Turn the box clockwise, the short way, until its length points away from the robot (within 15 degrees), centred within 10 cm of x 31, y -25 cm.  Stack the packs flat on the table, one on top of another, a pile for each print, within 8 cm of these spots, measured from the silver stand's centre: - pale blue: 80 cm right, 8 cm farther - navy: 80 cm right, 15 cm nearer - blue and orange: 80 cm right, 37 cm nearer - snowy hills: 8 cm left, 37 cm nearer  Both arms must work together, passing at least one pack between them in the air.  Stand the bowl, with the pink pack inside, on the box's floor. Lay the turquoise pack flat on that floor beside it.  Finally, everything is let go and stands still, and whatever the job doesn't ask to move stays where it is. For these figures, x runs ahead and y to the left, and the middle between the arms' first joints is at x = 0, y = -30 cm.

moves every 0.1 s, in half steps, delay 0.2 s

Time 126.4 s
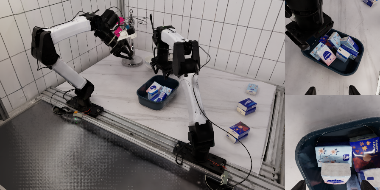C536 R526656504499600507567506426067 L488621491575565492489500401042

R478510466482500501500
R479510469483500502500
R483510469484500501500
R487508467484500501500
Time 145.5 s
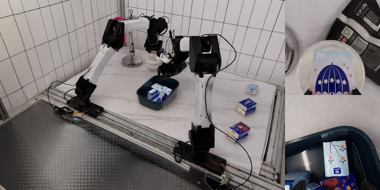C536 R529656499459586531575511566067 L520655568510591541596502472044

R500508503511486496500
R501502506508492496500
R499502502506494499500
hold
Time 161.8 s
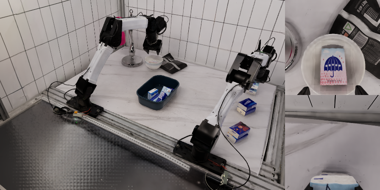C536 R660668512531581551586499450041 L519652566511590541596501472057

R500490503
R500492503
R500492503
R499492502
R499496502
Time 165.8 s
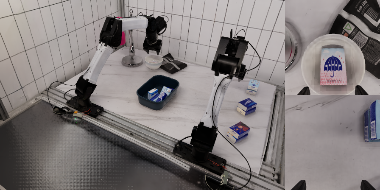C536 R621657499529589535584494446067 L519652566511590541596501472057

R433474469496510499500
R434478462493512500500
R420480454490512500500
R437478464493510500500
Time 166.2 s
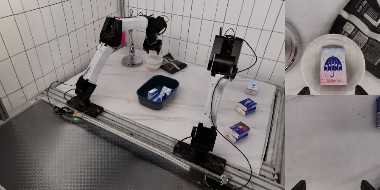C536 R609656497529591531583492445067 L519652566511590541596501472057

R434480462493510500500
R433480459493512500500
R422482450491514498500
R438480460494510498500
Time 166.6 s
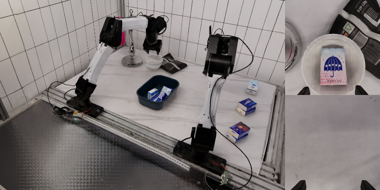C536 R598655495528592526582491444067 L519652566511590541596501472057

R439480458493510500500
R438482455491512498500
R426484451488514499500
R439482458492510497500
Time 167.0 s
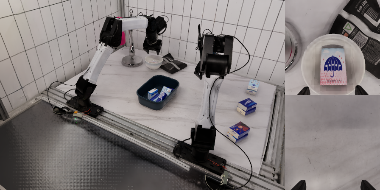C536 R586654492528594522581489443067 L519652566511590541596501472057

R438480455491512498500
R440478454492514497500
R429476451491514498500
R446474461495510496500
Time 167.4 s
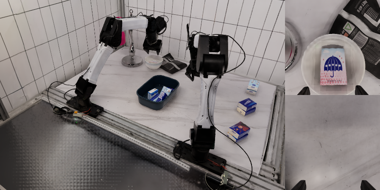C536 R574655489527595516580487442067 L519652566511590541596501472057

R445472463497510498500
R445470463495512496500
R432470461494514498500
R444474467494510498500
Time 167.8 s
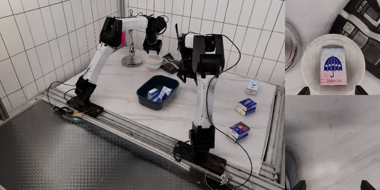C536 R563655485527596511579485441067 L519652566511590541596501472057

R446482461491512498500
R443490459487512497500
R430494456484512498500
R444498462487508497500
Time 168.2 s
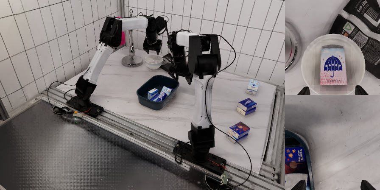C536 R552651483526596510578485439067 L519652566511590541596501472057

R444500457486510499500
R447498454486512499500
R442496458486512499500
R442496458486510499500
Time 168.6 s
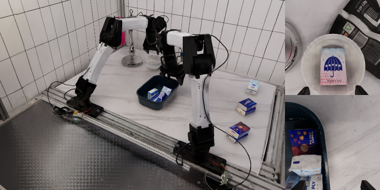C536 R541651480526596506577483438067 L519652566511590541596501472057

R453496459486510499500
R468496463486510499500
R475496463486510499500
R481498465487508497500
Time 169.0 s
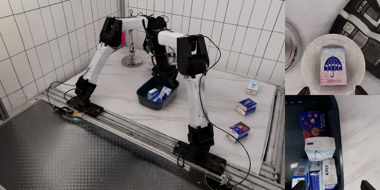C536 R531651478525597503576482437067 L519652566511590541596501472057

R484498465487506497500
R487498467488504496500
R488496470490504497500
R486496472490504497500
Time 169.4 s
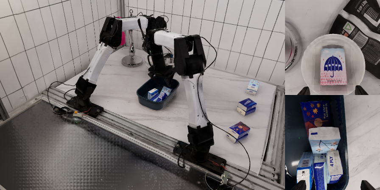C536 R527651476524597499574481436067 L519652566511590541596501472057

R489496471490504497500
R495496474490504497500
R501498473491502496500
R504498475491502496500
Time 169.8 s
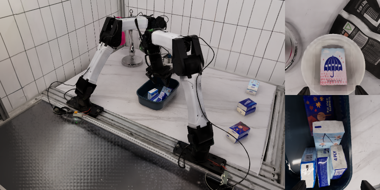C536 R524651476524597498574481436067 L519652566511590541596501472057

R505498476491502496500
R505498476491502496500
R505496476491502496500
R505498481492502497500
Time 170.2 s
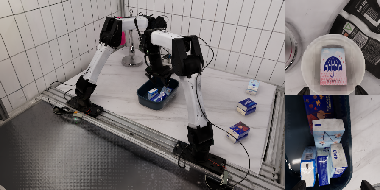C536 R524651475524597497574480435067 L519652566511590541596501472057

R503498487
R503498492
hold
hold
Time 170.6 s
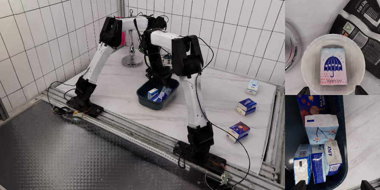C536 R525651473526596494573477435067 L519652566511590541596501472057

hold
hold
R503504500502498501483
R507510498503498502483
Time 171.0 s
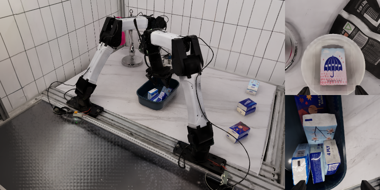C536 R525651472526596493573476435067 L519652566511590541596501472057

R511516496504496505490
R514514498507496508500
R512514504511496509500
R511514511513496510500
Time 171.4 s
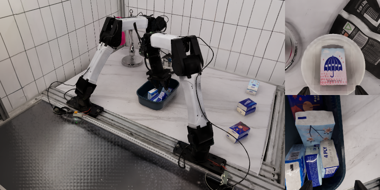C536 R526654471527596491573474436051 L519652566511590541596501472057

R510518513512496507500
R506518515511496506500
R505514514511496506500
R505508514511498506500
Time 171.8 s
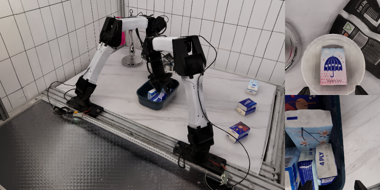C536 R527659470525596492573475437051 L519652566511590541596501472057

R509506512509498504500
R509504512509498504500
R508504509509498504500
R508504509509498504500
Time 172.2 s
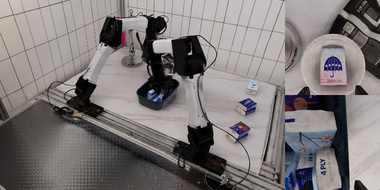C536 R528662470525597492573476436051 L519652566511590541596501472057

R506498509508498503500
R506490512509498504500
R504488511509496504500
R506488509508496503500
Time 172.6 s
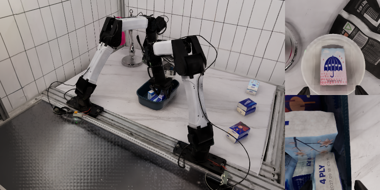C536 R528665470525597493573476436051 L519652566511590541596501472057

R507488508508498503500
R505488506508498503500
R505488506505498504500
R504492505
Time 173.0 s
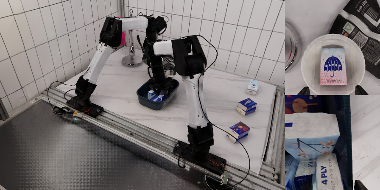C536 R528664471524597494574478436051 L519652566511590541596501472057

hold
hold
hold
hold
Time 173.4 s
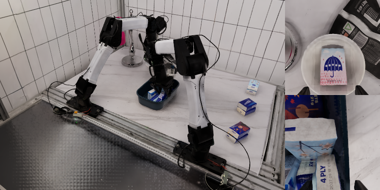C536 R529663471523597496575480437051 L519652566511590541596501472057

R498500499500500500460
R498500499500500500460
R498500499500500500478
R500500497500500500491
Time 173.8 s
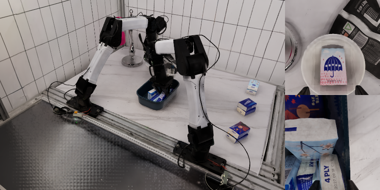C536 R529663471523597496575480437026 L519652566511590541596501472057

R500500497500500500491
R500500497500500500491
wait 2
R501478498
R501456498
R501418498503502500490
R501384498506500502490
R502370497510500503490
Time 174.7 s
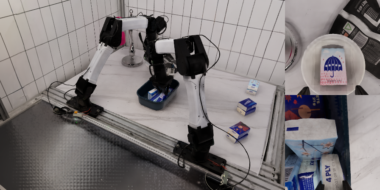C536 R529661472522597497575481437019 L519652566511590541596501472057

R504372491513500503490
R507416488507500500490
R510458487
R507490490
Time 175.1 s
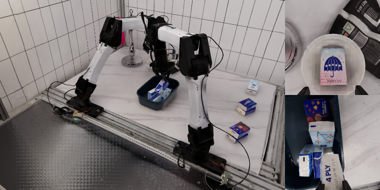C536 R528642473518598505575489435019 L519652566511590541596501472057

R504498498
hold
R501498506
R500500507
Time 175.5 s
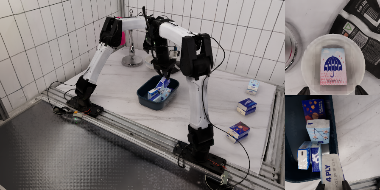C536 R529638471519598504575488435019 L519652566511590541596501472057

R501504506
R500506503
R500508503
R500506503
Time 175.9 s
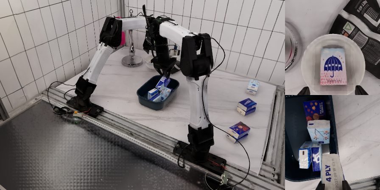C536 R529637471519598505575489435019 L519652566511590541596501472057

R499504502
hold
hold
hold
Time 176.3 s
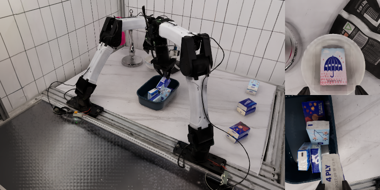C536 R529638472520598504575487435019 L519652566511590541596501472057

R496500512501502511490 L495494481495506494518
R493498525504502521490 L492486461491512488518
R490498540506502535490 L485474433486520479510
R485500552506500545490 L490440421487524467500
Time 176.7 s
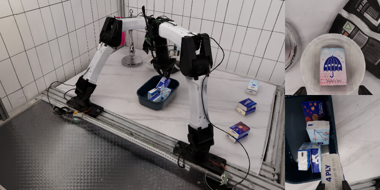C536 R529638472519598504575488435019 L518654564511591539596501471070

R483500545505498539490 L499426442496520466500
R475500546507496543490 L503424444496522462500
R469498550509494547490 L501440436491526463500
R472496544508494542490 L496460439489522471500
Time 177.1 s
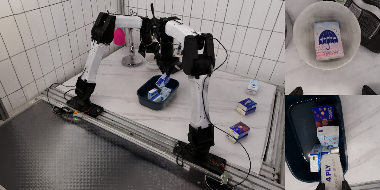C536 R530638478503600506573502432018 L515650553524592531592488463075

R474496551509494544490 L495452434489524469500
R473494555511494549490 L496446429488526463500
R475494546510494543490 L494452435489524469500
R475490552512494547490 L495444431490526464500
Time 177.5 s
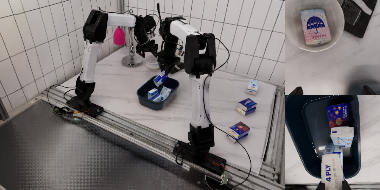C536 R528638483488599508572514432018 L513648544535591521587477456075

R470488555512494550490 L497444425488528463500
R471488548513492545490 L495456431489524469500
R473486552514494548490 L495450428488526466500
R471484554514494551490 L495448421488528463500
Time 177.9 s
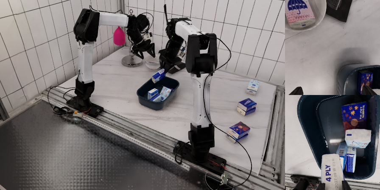C536 R527639489471595510567528431018 L510643534549587511578462451075

R474484548513494545490 L494456430489526469500
R474484553515494547490 L493450424488526466500
R473478552516494548490 L494450425488526466500
R474476551518494546490 L490456424488526470500
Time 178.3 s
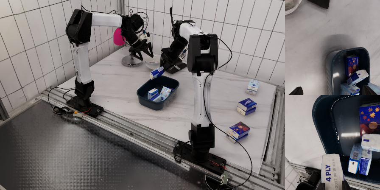C536 R526640495455589512560540431018 L509639524560580500568450446075

R478476551519494545490 L493456434490524470500
R479474547517494543490 L492460441491522473500
R479474544517494541490 L491468446490518477500
R481474538515494537490 L494468452491516478500
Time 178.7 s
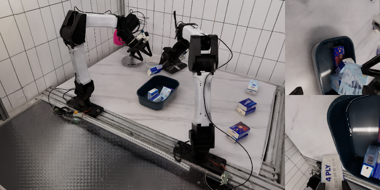C536 R525640501442580515552551432018 L507635515568573490556440444075

R483472532514494531490 L495472461493514482500
R484472531514496531490 L496476469495510486500
R487472530514496531490 L496480479499508489500
R488474531514498531490 L496482482497506490500
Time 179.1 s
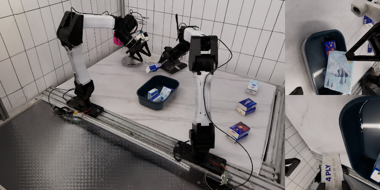C536 R523640505433572517546558433018 L506633511571568483550434443075

R490478530511498531490 L495484484499506492500
R491480528511498529490 L495484484499506492500
R491484518509496524490 L495486486500504493500
R492484514508496519490 L497490490499504494500
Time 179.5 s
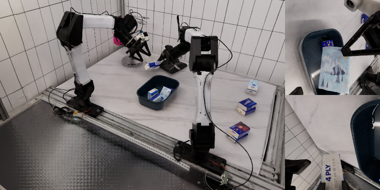C536 R523638508427566519540564435018 L506632510572567482548433443075

R494484508508496516490 L499496494
R495486506506496515490
R495486506506496515490
R495486506505496514490
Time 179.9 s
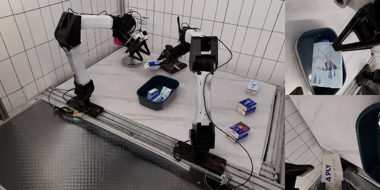C536 R522638509425563520538566435018 L506630508574564480544431442075

R496490505504496511490
R498494503504498508490
R498494503504498505490
R497496500
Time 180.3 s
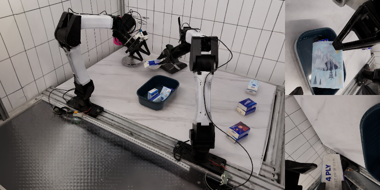C536 R522637510422559520536569437018 L506630508574564480544431442075

hold
hold
hold
hold
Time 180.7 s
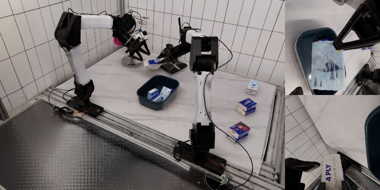C536 R521636511421557521534570438017 L506630508574564480544431442075

hold
hold
hold
hold
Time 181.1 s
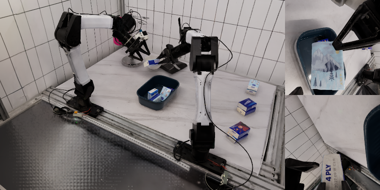C536 R521636510421557520534570437017 L506630508574564480544431442075

L508512503497498498500
L515522504495496494500
L524528501495496494500
L532524502496498492500
L536512502499498492500
L532506502499500492500
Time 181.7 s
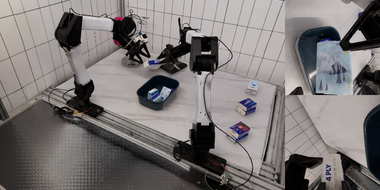C536 R521636510421557520534570437017 L506634508574564480545430445075

R501498498501500498504 L528504499499498492500
L524504498499498494500
R501498498501500498490 L524506495
R502496501 L525504497
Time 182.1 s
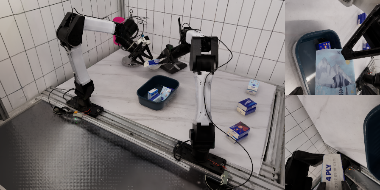C536 R521637510421557520535570437017 L510636508576562480544429445075

R500496500501500498504 L524508498
R500496500 L519508502
R500496500500500500490 L513506503
R500494500 L509502504
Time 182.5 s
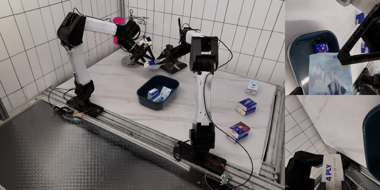C536 R521637510421558520535570438017 L513637507577561479542428445075

R500494500500500500504 L508502503
R499494502 L508502503
R500494503 L506502502
R500494503503500500490 L505502504
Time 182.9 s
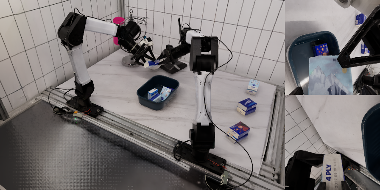C536 R522637510421558520535569437017 L513638507577560479542427446075

R500494503 L502502504
R500496503503500500504
R500496503
R500496503
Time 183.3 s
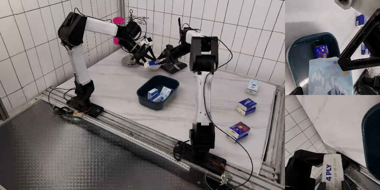C536 R522637510421558520535569437017 L514638507577560480543428446075

hold
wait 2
L500500500500502500460
L501500498500502500460
L501500498500502500479
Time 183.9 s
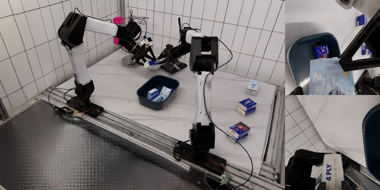C536 R522636510421558520535570437017 L514638507577561480543428446066

L500498497501502498494
R499498502500500500490 L500498497501502498494
L500498497501500498494
R500498500500500500504 L500498497500500500504
